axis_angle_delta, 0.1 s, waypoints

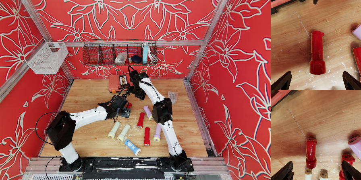R 437 -52 122, 9 20 -98, -32 -92 -22, 91. L 341 32 91, 54 -20 -81, -34 -94 0, 91. Camera -127 -66 882, 64 1 -77, 0 -100 -1

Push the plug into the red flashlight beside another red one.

right position: 0.0 0.1 0.0; rotation: 0.26 0.94 -0.23 0.4
left position: 0.0 0.0 -0.1; rotation: 0.46 -0.85 -0.23 0.6; gripper: 9.1
